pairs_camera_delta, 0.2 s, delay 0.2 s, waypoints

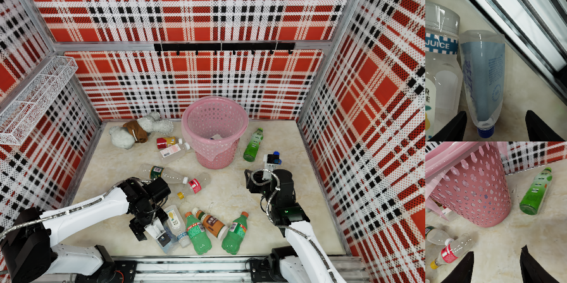R 154 120 809, -31 -38 87, 91 13 38, 51. L -218 325 778, 6 74 68, -73 50 -48, 66. Camera 878, 0 -64 -77

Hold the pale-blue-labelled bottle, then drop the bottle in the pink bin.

R: position x=+0 y=+1 z=+0 rotation rx=-0.3 ry=+0.1 rz=-0.2 grip=+1 | L: position x=+8 y=+27 z=+34 rotation rx=+1.7 ry=+1.2 rz=-1.3 grip=-1
